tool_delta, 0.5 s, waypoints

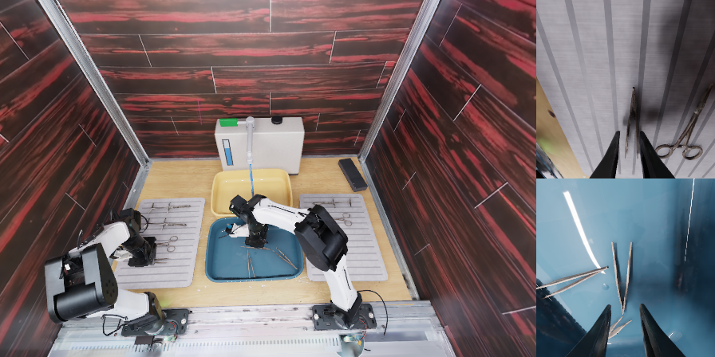R -42 848 376, 1 100 -2, 20 2 98, 34. L -439 861 312, 1 100 -3, -4 3 100, 23. Camera 894, 0 77 63, 100 0 0

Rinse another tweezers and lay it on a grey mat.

R500499522500501499501 L501502418498500500501
